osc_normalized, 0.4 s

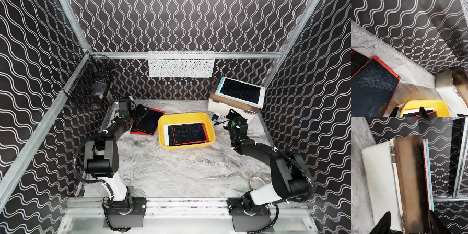R 451 -258 201, 98 -10 -19, 17 -20 96, 50. L 500 245 174, 76 -43 -49, 7 -69 72, 30. Camera -119 58 882, 62 0 -78, 1 -100 0

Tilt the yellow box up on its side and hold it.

[-0.053, 0.101, -0.113, 0.242, 0.235, -0.111, -0.07, 0.000, 0.000, 0.000, 0.000, 0.000, 0.000, 0.37]
